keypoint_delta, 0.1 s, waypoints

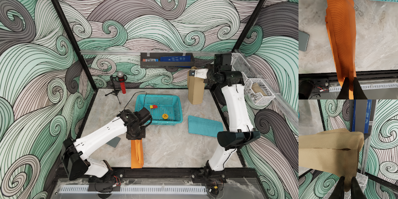R 337 460 604, 5 53 85, 3 -85 53, 9. L -59 704 306, 9 99 10, 100 -9 0, 9. Camera 881, 0 76 65, 100 -1 0

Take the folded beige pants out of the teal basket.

R545526522491500500489516492 L535560511481502498499498498
